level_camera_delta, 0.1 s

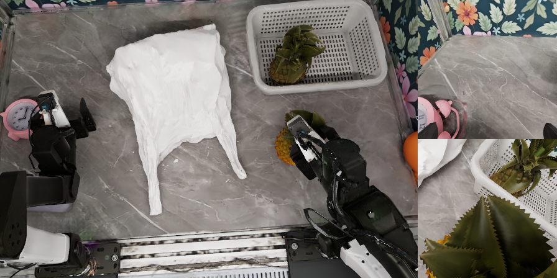R 218 729 249, -15 56 81, 77 -45 45, 59. L -376 795 351, -24 29 93, 97 5 23, 95. Camera 894, -1 95 31, 100 1 0

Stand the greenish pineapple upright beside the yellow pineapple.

R503479492496500499536 L500500500
